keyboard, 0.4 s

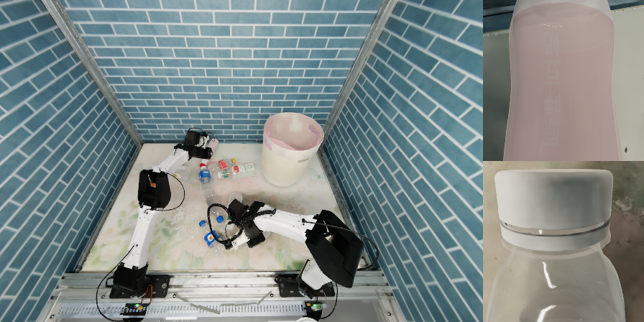R 47 776 219, 1 100 -1, -45 1 90, 45. L -189 769 694, 33 74 59, 94 -18 -29, 45. Camera 797, 1 77 64, 100 -1 0

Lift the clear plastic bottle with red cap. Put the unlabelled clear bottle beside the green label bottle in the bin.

R> r25 w5 i1 x19 L> a2 r23 s1 x18
